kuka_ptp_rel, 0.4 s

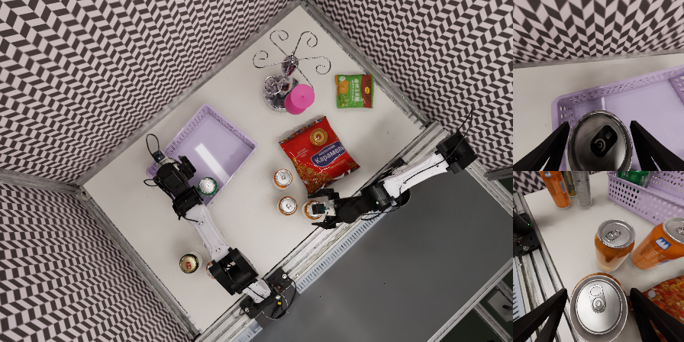R joints 80 63 27 -5 19 15, 110 -13 95, 44 63 -63, 82 -57 1, 84. L joints -5 115 90 -20 0 0, 549 257 126, 70 -6 -71, -9 -100 0, 79. Camera 210 164 1382, 10 -9 -99, -66 -75 0

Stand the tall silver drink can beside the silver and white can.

R: PTP_REL {A1 0.23, A2 -2.10, A3 2.65, A4 -4.99, A5 0.28, A6 0.38}
R: GRIP(84.8)
L: PTP_REL {A1 -0.01, A2 0.24, A3 -0.04, A4 0.09, A5 0.00, A6 -0.01}
L: GRIP(38.0)
